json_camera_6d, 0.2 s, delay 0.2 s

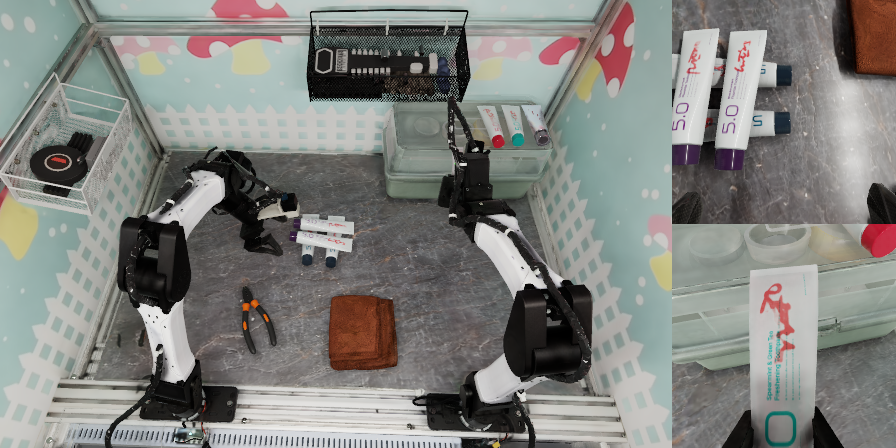R 288 -90 970, 14 -33 93, 98 17 -9, 31. L -137 26 1002, 60 51 62, -3 78 -62, 93. Camera 970, 0 -56 -83
{"right": {"position": [0.288, -0.090, 0.970], "rotation": [0.133, -0.929, -0.346, 0.981, 0.173, -0.086], "gripper": 0.031}, "left": {"position": [-0.137, 0.026, 1.002], "rotation": [0.800, -0.349, -0.487, -0.035, 0.785, -0.619], "gripper": 0.093}}

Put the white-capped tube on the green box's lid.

{"right": {"position": [0.303, -0.147, 0.973], "rotation": [0.013, -0.936, -0.353, 1.000, 0.015, -0.004], "gripper": 0.020}, "left": {"position": [-0.137, 0.026, 1.002], "rotation": [0.801, -0.349, -0.487, -0.035, 0.785, -0.619], "gripper": 0.094}}
